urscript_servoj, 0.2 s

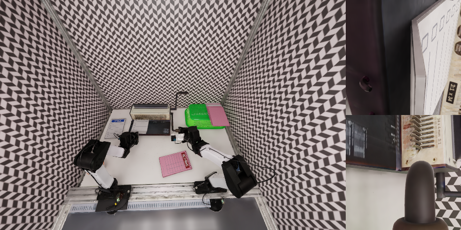R joints 24 74 32 17 -6 -77, 349 -133 153, 78 46 -42, 49 -3 87, 35. L joints -14 100 28 47 -3 -94, 405 213 55, 88 -17 -44, 45 -3 89, 2. Camera -126 -61 883, 65 -3 -76, -5 -100 0
servoj([0.4147, 1.2835, 0.5585, 0.2977, -0.1044, -1.3445]) # right
rq_move(156) # right
servoj([-0.2449, 1.7520, 0.4819, 0.8180, -0.0462, -1.6451]) # left
rq_move(248) # left

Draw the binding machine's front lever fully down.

servoj([0.4532, 1.4655, 0.3682, 0.6696, -0.0292, -1.3311]) # right
rq_move(158) # right
servoj([-0.2419, 1.7506, 0.4872, 0.8324, -0.0650, -1.6480]) # left
rq_move(255) # left
